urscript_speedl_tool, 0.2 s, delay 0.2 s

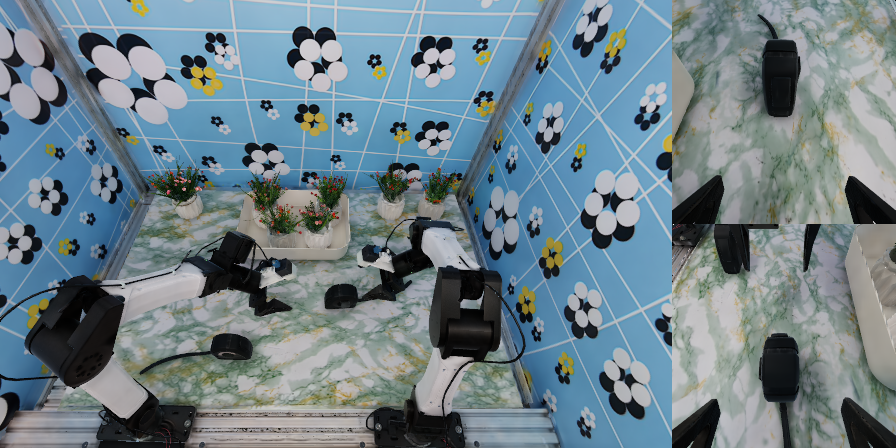R 97 747 412, -79 62 -6, -7 1 100, 88. L -106 778 389, 78 63 5, 8 -2 -100, 87. Camera 873, 2 78 62, 100 -3 0

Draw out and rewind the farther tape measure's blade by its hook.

speedl(in_tool([0.000, 0.000, 0.000, 0.00, 0.00, 0.00]), a=5) # right
rq_move(12) # right
speedl(in_tool([0.001, 0.001, -0.003, 0.00, 0.00, 0.00]), a=5) # left
rq_move(12) # left
